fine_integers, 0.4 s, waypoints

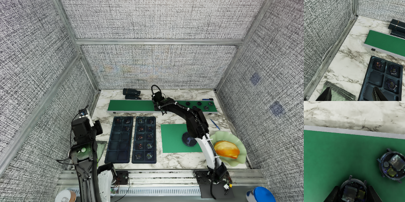R 506 -5 46, 57 3 -82, 7 -100 1, 36. L 220 393 267, 78 32 -54, 38 -93 0, 52. Camera -131 69 885, 64 -1 -77, -1 -100 1
50611,-472,4579,-29866,-1119,-9291,3615,21972,39280,26721,-25587,-4973,-13918,5178

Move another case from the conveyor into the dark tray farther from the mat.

49131,-728,8959,-29933,-1237,-9187,2574,21975,39290,26705,-25586,-4991,-13911,5228
